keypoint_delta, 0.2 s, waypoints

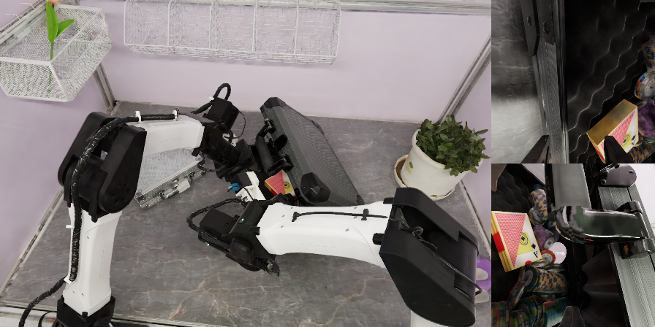R 94 563 390, 47 29 83, 55 -84 -1, 0. L 12 658 545, 56 82 14, 79 -58 19, 45. Camera 721, 0 75 66, 100 0 0

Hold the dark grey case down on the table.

R499498503500498500501498499 L505515497489514495476509491
